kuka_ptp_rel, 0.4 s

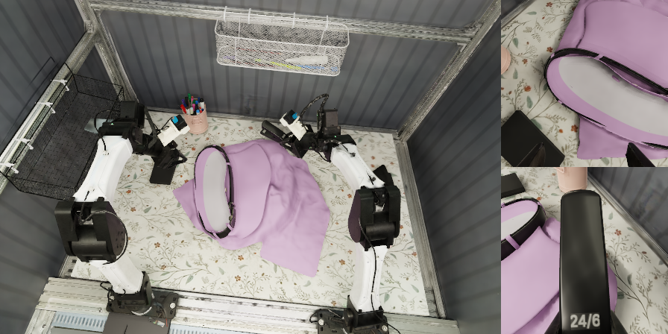R joints 13 126 106 -26 -36 -33, 536 -76 163, 41 70 -58, 87 -50 2, 30. L joints 6 99 91 -58 33 48, 410 260 211, 38 -50 -78, -76 -65 4, 60. Camera -97 4 971, 53 3 -85, 10 -100 3

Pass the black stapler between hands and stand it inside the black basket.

R: PTP_REL {A1 4.42, A2 0.99, A3 5.98, A4 -10.32, A5 -3.47, A6 -6.85}
R: GRIP(19.0)
L: PTP_REL {A1 -4.05, A2 7.09, A3 15.23, A4 -14.89, A5 6.03, A6 13.97}
L: GRIP(59.6)
